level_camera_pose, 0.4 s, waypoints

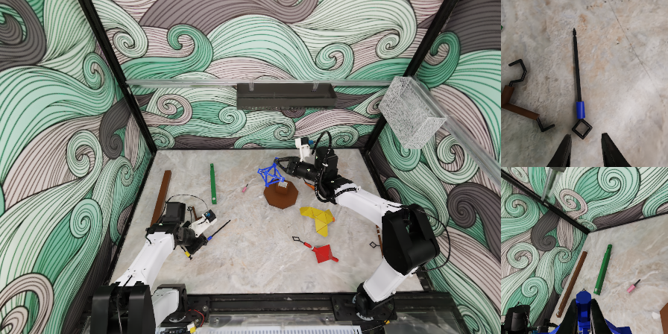R 106 630 571, -81 20 55, 47 78 41, 12. L -173 820 354, 36 88 32, 67 0 -75, 31. Camera 876, 0 76 65, 100 -1 0
R527657393419520555547578541012 L457705338536588532567500425031

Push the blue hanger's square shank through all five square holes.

R527657393419520555547578541000 L459716342527587540572509431032
